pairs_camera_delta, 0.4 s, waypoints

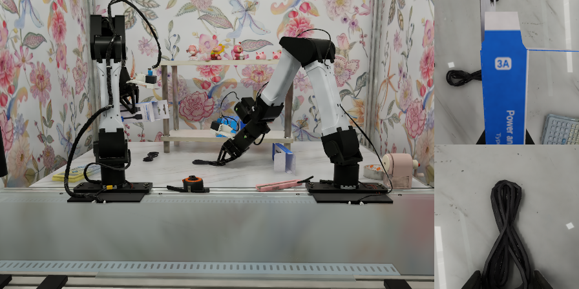R 16 56 1413, -65 67 35, 33 -17 93, 44. L -279 -117 1407, 33 93 18, -17 25 -95, 22. Camera 333, -1 -98 -19

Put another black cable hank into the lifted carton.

R: position x=+4 y=-79 z=-5 rotation rx=+23.2 ry=+4.0 rz=-7.9 grip=-11 | L: position x=+0 y=+0 z=+0 rotation rx=-0.1 ry=+0.0 rz=+0.0 grip=-1
